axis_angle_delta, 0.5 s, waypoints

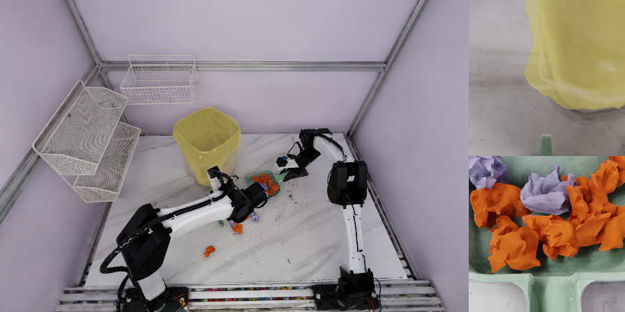R 446 -167 50, -17 58 -80, 95 30 1, 24. L 307 126 171, 72 45 -53, 51 -86 -4, 8. Camera -128 71 893, 63 -2 -77, -2 -100 1

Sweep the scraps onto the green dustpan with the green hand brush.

right position: -0.1 0.1 -0.5; rotation: 0.76 -0.65 -0.04 1.4; gripper: 0.0
left position: 3.0 -2.7 0.2; rotation: -0.08 -0.35 0.93 9.8; gripper: 0.0
